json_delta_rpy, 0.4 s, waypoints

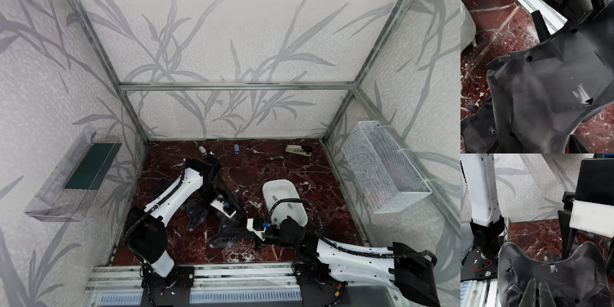R 114 32 212, 18 98 -12, 98 -18 -1, 2. L 197 89 175, -35 -41 -84, -74 68 -2, 54. Camera -82 64 912, 62 -2 -79, -2 -100 0

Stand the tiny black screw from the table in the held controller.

{"right": {"position": {"x": 0.0, "y": 0.6, "z": -5.5}, "rotation": {"roll": -1.1, "pitch": 0.1, "yaw": 0.0}, "grip": 0.00}, "left": {"position": {"x": 0.0, "y": 0.1, "z": 0.0}, "grip": 0.13}}
